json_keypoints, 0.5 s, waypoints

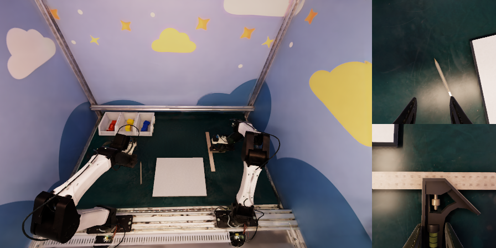R 396 -297 26, 1 48 -88, 100 -2 0, 28. L 273 231 116, 38 -10 -92, -24 -97 0, 43. Camera -156 -26 891, 67 -5 -74, -4 -100 3
{"right": {"points": [395.3, -354.7, 131.5, 372.3, -296.4, 26.4, 420.1, -297.4, 26.3]}, "left": {"points": [227.0, 242.7, 225.9, 265.3, 200.1, 115.8, 280.6, 261.2, 115.6]}}

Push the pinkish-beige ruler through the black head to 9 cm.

{"right": {"points": [339.8, -301.2, 182.5, 336.5, -237.1, 80.6, 355.8, -242.0, 78.8]}, "left": {"points": [164.7, 209.0, 238.8, 214.3, 141.2, 147.4, 244.0, 197.1, 144.0]}}
